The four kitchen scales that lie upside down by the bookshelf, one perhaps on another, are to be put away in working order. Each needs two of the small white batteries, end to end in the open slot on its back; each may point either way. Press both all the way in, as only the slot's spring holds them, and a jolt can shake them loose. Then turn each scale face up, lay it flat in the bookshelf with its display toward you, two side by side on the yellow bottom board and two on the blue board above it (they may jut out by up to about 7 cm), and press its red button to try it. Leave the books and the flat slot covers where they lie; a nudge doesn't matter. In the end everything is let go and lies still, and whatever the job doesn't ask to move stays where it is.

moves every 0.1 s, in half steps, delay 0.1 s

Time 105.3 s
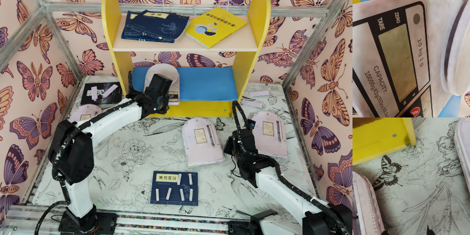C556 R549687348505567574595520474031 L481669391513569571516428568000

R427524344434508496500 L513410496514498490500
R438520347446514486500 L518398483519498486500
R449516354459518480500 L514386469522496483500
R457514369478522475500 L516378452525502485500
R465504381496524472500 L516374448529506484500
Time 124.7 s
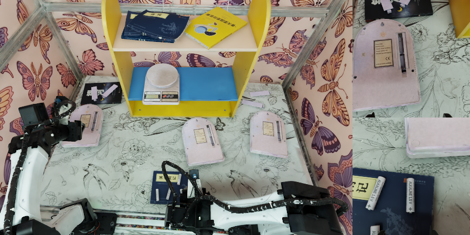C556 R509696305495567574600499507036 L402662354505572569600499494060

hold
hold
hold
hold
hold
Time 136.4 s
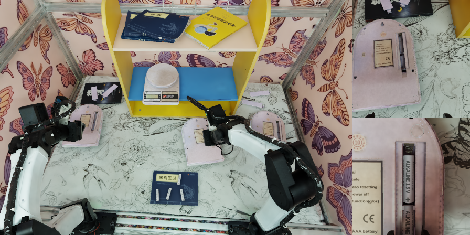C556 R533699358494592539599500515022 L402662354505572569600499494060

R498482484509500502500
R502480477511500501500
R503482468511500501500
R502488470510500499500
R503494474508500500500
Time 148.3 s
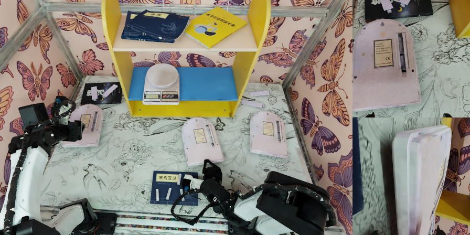C556 R527703330488540591494408540047 L402662354505572569600499494060

R496506501
R498504501
hold
hold
hold
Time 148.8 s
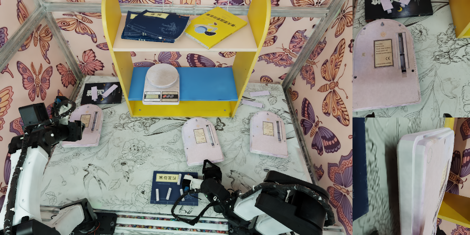C556 R527704330487541590494409541047 L402662354505572569600499494060

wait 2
R497498505
R494496508
R488494518502498501500
R483492528505498503500
R480490539507498504500
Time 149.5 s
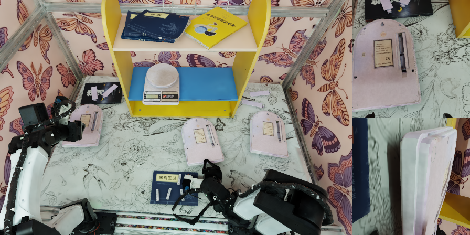C556 R527704332488542590493409541047 L402662354505572569600499494060

R479490543508496506500
R482492540509496504500
R487494535509496504500
R488488524509498502500
R491484519509498502500
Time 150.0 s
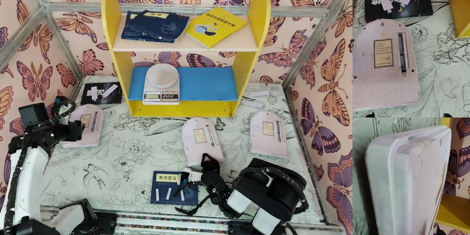C556 R526704338488538592495407537047 L402662354505572569600499494060

R491476511513498501500
R493466510515500502500
R493456506520500505490
R495448505522502506490
R497444505523502508486
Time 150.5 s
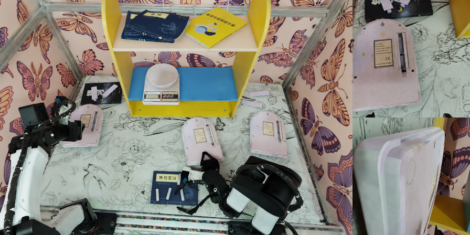C556 R526702339487533593492406533039 L402662354505572569600499494060

R497442505523504508491
R497448503521502507487
R496454501519502507491
R498462501514504504473
R499472498507504502476
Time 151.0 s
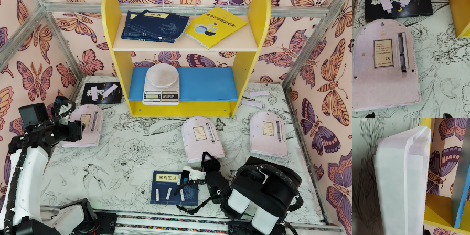C556 R526697340487526596494403525023 L402662354505572569600499494060

R501474498501502496478
R503480495495502491480
R501468496496502493480
R499456498499502496480
R494448502505502503490
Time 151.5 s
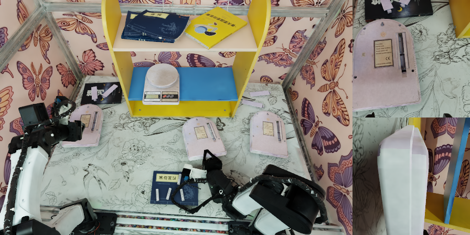C556 R527691339487526596492404525020 L402662354505572569600499494060

R491442505508502508490
R488448508511502509490
R486450510511502511490
R484452511512502513490
R482452511512502513490
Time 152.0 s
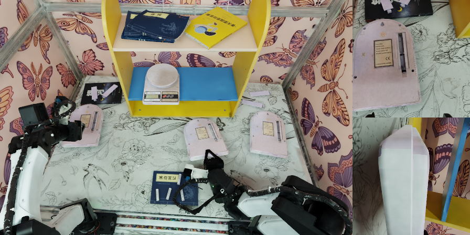C556 R528690338488528595490404527020 L402662354505572569600499494060

R484452511512502513490
R484454511512502513490
R486456510512502513490
R490460509512504513490
R496472507509504510490
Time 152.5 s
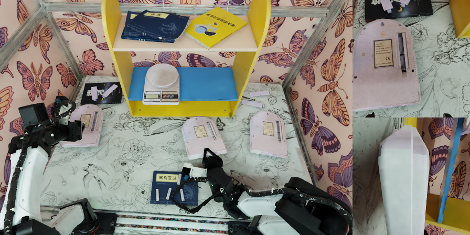C556 R526687339486526596492403525020 L402662354505572569600499494060

R500480506508504508490
R501486504506502507490
R501490504504502505490
hold
hold
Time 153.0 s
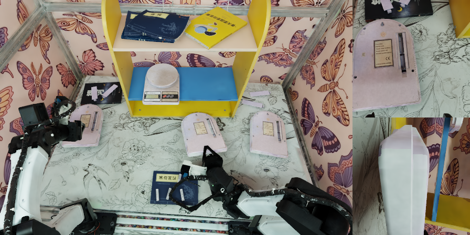C556 R526684340487522597496403522020 L402662354505572569600499494060

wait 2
R504498493500504515490
R506494484499510527490
R508486471499514554490
R510480460498518573490
R512486455493520595490
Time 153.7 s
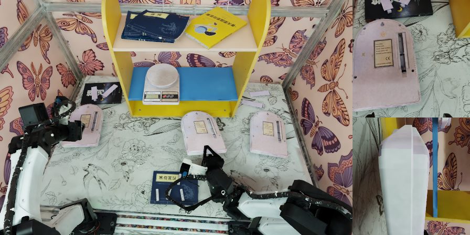C556 R524679337487516598519404519020 L402662354505572569600499494060

R514498453486522606490
R514510461479520612490
R512514470476520615490
R509520481472518616490
R504522486470516616490
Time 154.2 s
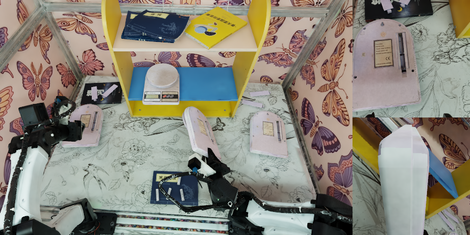C556 R523673331487511598581444517020 L402662354505572569600499494060

R497518490468514617490
R492512492469512619490
R488514495467510619490
R488524495463508620490
R486532496461506619490
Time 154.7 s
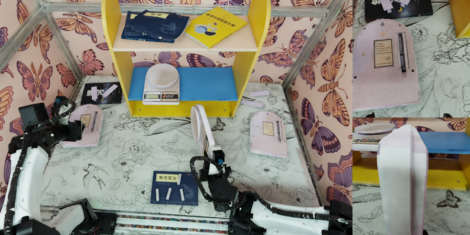C556 R523671330485514598597519512020 L402662354505572569600499494060

R486536496457504620490
R491538498454508619490
R494540502454510619490
R498538509458518618490
R505536517460526615490
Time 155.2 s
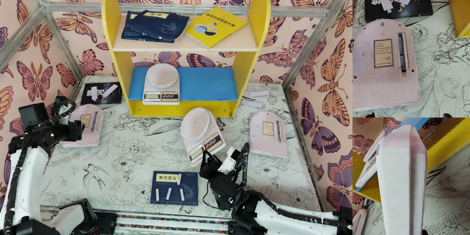C556 R522673331479521596556583494020 L402662354505572569600499494060

R511528532470536602490
R513516546481542588490
R506504567496540566490
R507492583506538550490
R505490600513528532490
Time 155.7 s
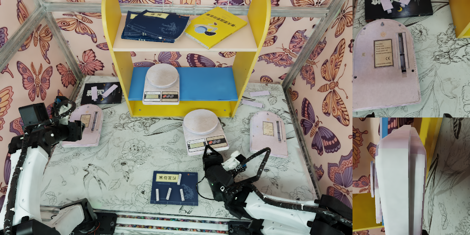C556 R524677341492525596507597475020 L402662354505572569600499494060

R501490608517518516490
R498498613517506508490
R492506612515496500490
R489512611513490496490
R488516611513488494490
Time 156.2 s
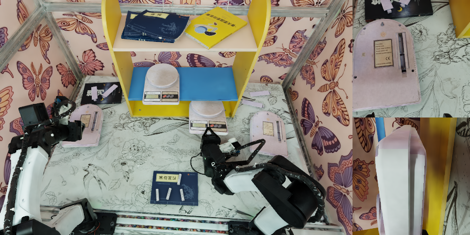C556 R528681364504519598497598481020 L402662354505572569600499494060

R486520606510488493490
R488520599508488492490
R489518586506488492490
R490518575504488493490
R491516557500490494490
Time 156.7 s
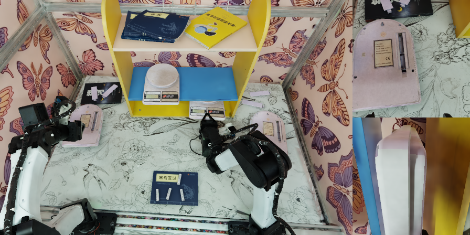C556 R529685384505514599497599486020 L402662354505572569600499494060

R490514544500490494490
R489512528498490494490
R491514519498490492490
R493514510496492493490
R491514507496492493490
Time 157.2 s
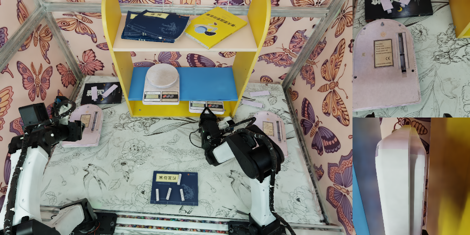C556 R529686390505513599497599487020 L402662354505572569600499494060

R491512505496492493490
R492514502496492493490
R492516502495492491490
R492516502495492491490
R492514502496492493490
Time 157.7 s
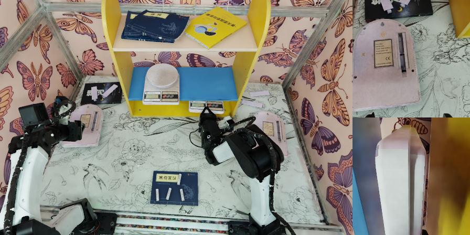C556 R528686391504513599498599487020 L402662354505572569600499494060

R494508502496494495490
R496504501
hold
hold
hold
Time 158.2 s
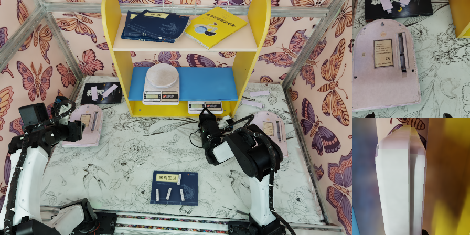C556 R527687391501514599501599486020 L402662354505572569600499494060

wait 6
R502500499
R502504499
R502508499
R500514500
R501520502
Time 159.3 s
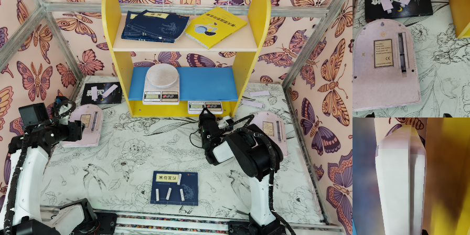C556 R527689391501515599501599485020 L402662354505572569600499494060

R501522502
R501518502
R501510502505502505490
R501506502506500507490
R501510502505500505490
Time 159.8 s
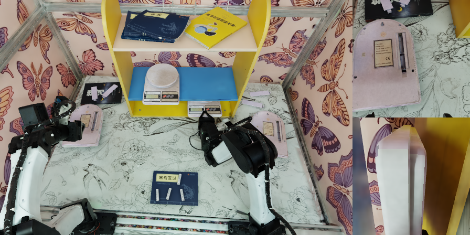C556 R527694391502517598502598483020 L402662354505572569600499494060

R500516500504500505490
R500520500
R499524498
R499526496
R501528496496500501490
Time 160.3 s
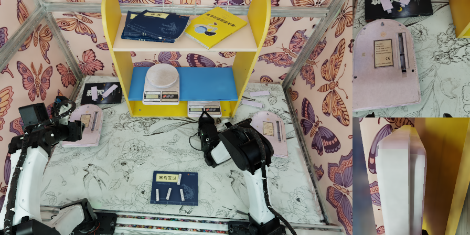C556 R527696392502514599501599486020 L402662354505572569600499494060

R500528494
R500528494492500500490
R502532493490500501490
R502536491487500499490
R502540491483500499508
R501544489479500500500
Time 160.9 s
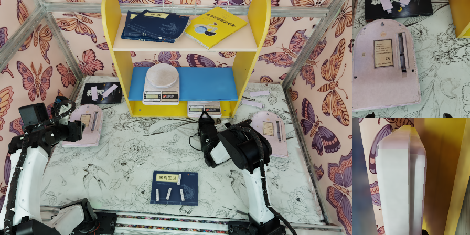C556 R527696392502514599500599486020 L402662354505572569600499494060

R503550487475500499514
R504554484470500498500
R503552482470498496506
R502542485472498497500
R500532485475498499505
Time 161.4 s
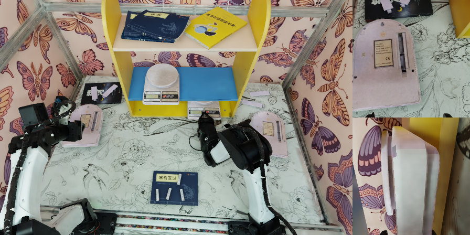C556 R528700392502522598500598478032 L402662354505572569600499494060

R500528485477498498506
R500524485481498499509
R500524485483498499506
R500524485485498498500
R500522485485498498500
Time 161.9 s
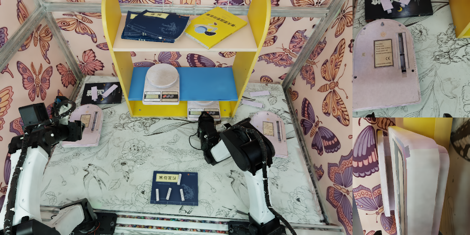C556 R527700392502525597499597475042 L402662354505572569600499494060

R500520485487498497500
R500520485487498497500
R500520485487498499500
R501520487489498499500
R503520487489498499500
